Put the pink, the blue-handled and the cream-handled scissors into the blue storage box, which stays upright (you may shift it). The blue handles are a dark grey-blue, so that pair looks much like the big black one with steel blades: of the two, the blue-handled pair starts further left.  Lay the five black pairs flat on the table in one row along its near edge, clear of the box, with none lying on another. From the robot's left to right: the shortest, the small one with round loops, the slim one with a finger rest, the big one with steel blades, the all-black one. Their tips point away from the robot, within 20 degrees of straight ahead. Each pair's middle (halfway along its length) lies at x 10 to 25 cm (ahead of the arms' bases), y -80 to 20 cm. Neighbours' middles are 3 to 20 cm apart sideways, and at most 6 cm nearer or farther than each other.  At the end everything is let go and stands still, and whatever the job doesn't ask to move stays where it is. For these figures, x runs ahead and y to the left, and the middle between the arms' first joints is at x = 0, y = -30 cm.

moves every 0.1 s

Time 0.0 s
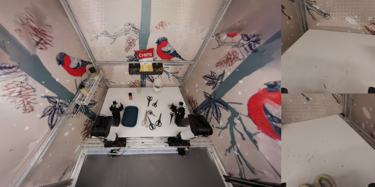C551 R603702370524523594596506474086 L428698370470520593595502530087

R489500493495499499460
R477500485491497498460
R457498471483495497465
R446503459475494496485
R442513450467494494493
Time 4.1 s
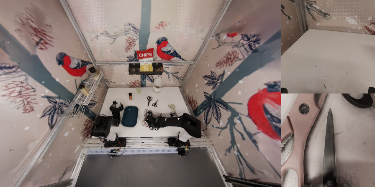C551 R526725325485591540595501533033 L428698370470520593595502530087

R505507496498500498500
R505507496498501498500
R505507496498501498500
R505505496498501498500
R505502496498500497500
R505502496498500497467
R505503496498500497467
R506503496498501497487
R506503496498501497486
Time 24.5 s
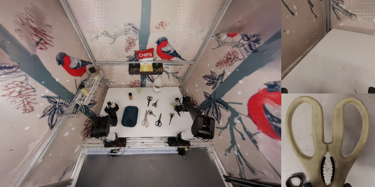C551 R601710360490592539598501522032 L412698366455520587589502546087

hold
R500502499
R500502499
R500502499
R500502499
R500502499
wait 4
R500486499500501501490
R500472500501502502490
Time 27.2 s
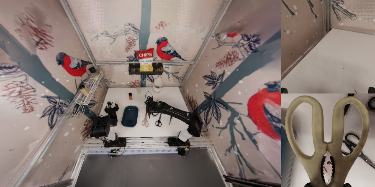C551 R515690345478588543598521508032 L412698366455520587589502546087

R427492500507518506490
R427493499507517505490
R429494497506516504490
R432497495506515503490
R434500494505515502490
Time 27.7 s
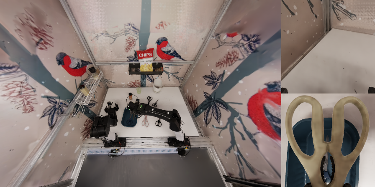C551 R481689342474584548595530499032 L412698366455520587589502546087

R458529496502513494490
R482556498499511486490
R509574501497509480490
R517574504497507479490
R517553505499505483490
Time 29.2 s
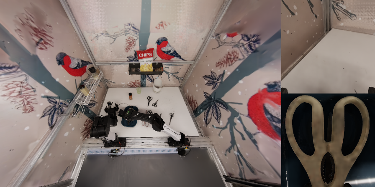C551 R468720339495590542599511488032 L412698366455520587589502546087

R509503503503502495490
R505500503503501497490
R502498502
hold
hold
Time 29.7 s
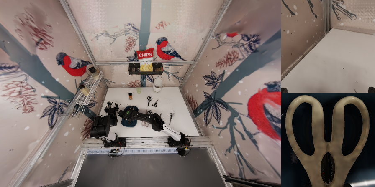C551 R470721340499589545599508487032 L412698366455520587589502546087

hold
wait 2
R499500500499500501518
R500500500499500501518
R499500500499500501516
hold
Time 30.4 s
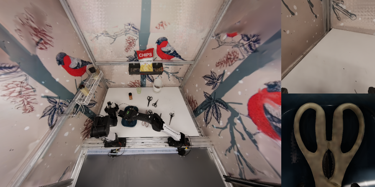C551 R470721341499589545599508487048 L412698366455520587589502546087

hold
hold
R499487499501499503500
R499474499502499506500
R499447499505499510500
R497417501508500516500
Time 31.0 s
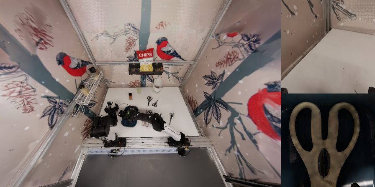C551 R471718340497589546599510487048 L412698366455520587589502546087

R514411498507500515500
R535422494505500510500
R562458488500499499500
R572487486497499492500
R577513486495498487500
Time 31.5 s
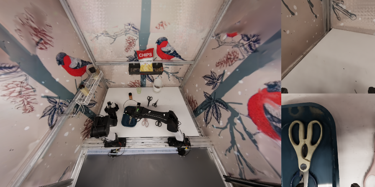C551 R491698336495588547598513487048 L412698366455520587589502546087

R575525486493498486500
R558533492494497490500
R542537498495497494500
R518532506497497500500
R503527509498497503500
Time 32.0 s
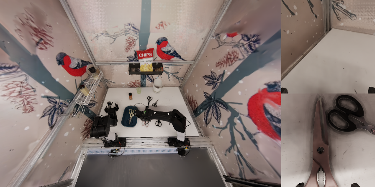C551 R514713335511591541599495486048 L412698366455520587589502546087

R492511508500496505500
R492506503500496504500
R495504499499497502500
R498505497498498501500
R499504496497498500500
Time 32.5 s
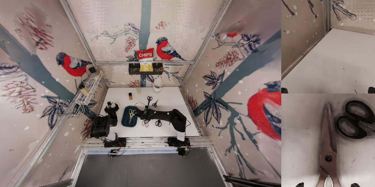C551 R512714337506590543599500487048 L412698366455520587589502546087

R500504495497498500500
R501503496498498499500
R501503497
hold
hold
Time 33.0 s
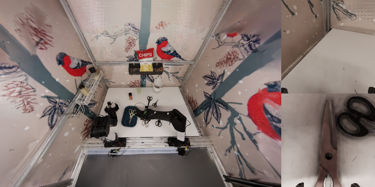C551 R512715336505591541599499489048 L412698366455520587589502546087

hold
R501506500499501500500
R501512500
R501517502
R501521504
R500519507
R499517508
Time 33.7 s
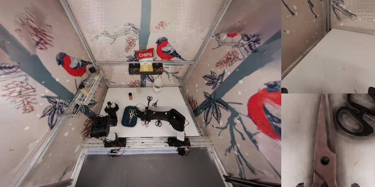C551 R513722337507592540599498488048 L412698366455520587589502546087

R497514509
R497513508
R498509506
R499506503
R499503502
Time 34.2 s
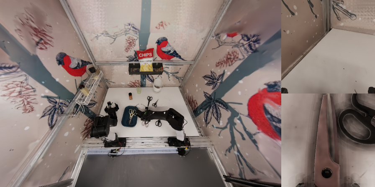C551 R513725338506592540599499488048 L412698366455520587589502546087

R499502502
R499502501
R500502501
hold
hold
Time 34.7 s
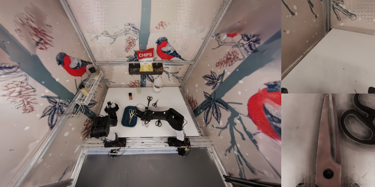C551 R513725339505591540599500488048 L412698366455520587589502546087

R500501501500501499460
R500501501500501499460
R501501500500501499471
R501501500500501499471
R501501500500501499471
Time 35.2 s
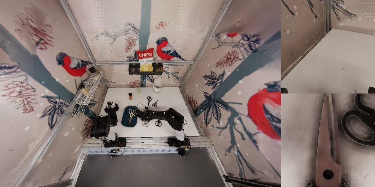C551 R512725339505591540599500488030 L412698366455520587589502546087

R501492499
R501482498
R501466496
R499451496
R496443498502500503490
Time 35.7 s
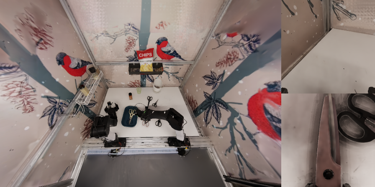C551 R514721338510592538599495487030 L412698366455520587589502546087

R496439497503500504490
R497451496503500504490
R499464496503500504490
R500475496502500503490
R499479498503500504490
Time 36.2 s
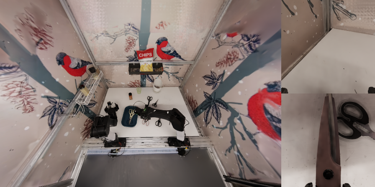C551 R514712338511592537599494487030 L412698366455520587589502546087

R497478499503500505490
R495478500504500506490
R495480500504500505490
R496485501503500504490
R497493502
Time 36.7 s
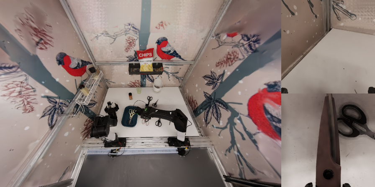C551 R513707337506592539599499487030 L412698366455520587589502546087

R499498502
R500500502
R500501502
R500501502
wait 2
R489497502501500502490
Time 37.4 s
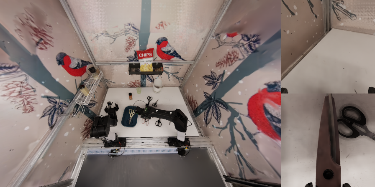C551 R512706337506591540599499487030 L412698366455520587589502546087

R478492504502500504490
R456486506504500507490
R442486505504500508490
R432492505505500508490
R429497505505501509490
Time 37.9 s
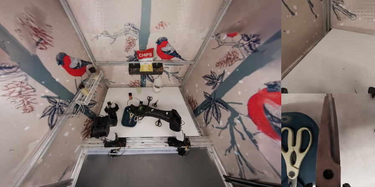C551 R490697341492588547598515488030 L412698366455520587589502546087

R432510505504501507490
R434522506502501505490
R458543504498501496490
R481560501495501490490
R502560498494501486490
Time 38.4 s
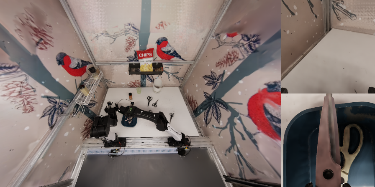C551 R469705343488586549597520488030 L412698366455520587589502546087

R507551497494501487490
R504536498495501491490
R502528499496500494490
R504526498496500494490
R505525497496500494490
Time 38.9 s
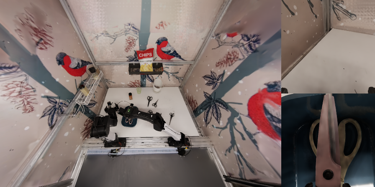C551 R469712343494588548598513487030 L412698366455520587589502546087

R505525497496500495490
R505525497496500495490
R505525497496500495490
R505525496496500495490
R505524496496500495490
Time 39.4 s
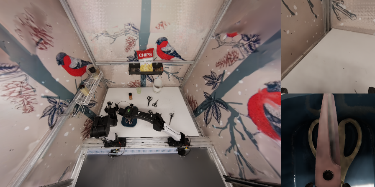C551 R469713343496588548598512487030 L412698366455520587589502546087

R504521496496499496490
R504515495496499497490
R503511495496499498490
R503509494496499498490
R503508495497499498490
